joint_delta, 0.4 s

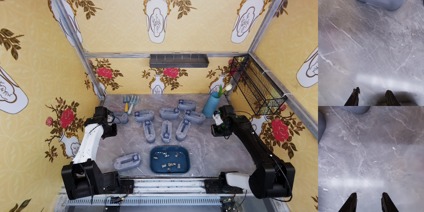R joints 3 73 60 -60 1 0, 266 -294 148, 30 0 -96, 3 -100 1, 34. L joints 10 74 60 -59 0 0, 268 352 149, 30 5 -95, 17 -98 0, 35. Camera -135 48 886, 64 1 -76, 0 -100 -1

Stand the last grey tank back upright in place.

done
